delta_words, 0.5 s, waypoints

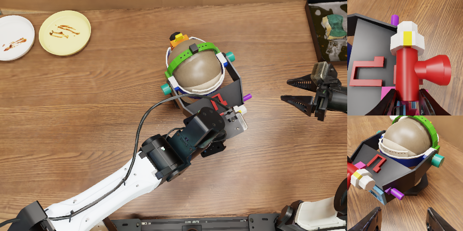R 263 658 289, -86 37 36, 38 0 92, 41. L 94 706 222, 51 67 54, 46 31 -83, 22. Camera 888, -3 94 33, 100 3 0

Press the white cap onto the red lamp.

R right 1 tipnear 1 open 1 L left 1 down 2 away 3 tipnear 1 tipleft 1 close 22
